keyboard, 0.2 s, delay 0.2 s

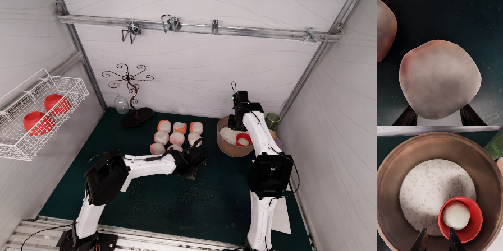R 271 617 587, 21 87 46, 96 -10 -26, 25. L 21 766 421, 13 90 42, 96 -1 -27, 51. Camera 804, 3 72 69, 100 -4 0

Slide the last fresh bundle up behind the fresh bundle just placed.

R> x1 L> d6 w16 q1 x1
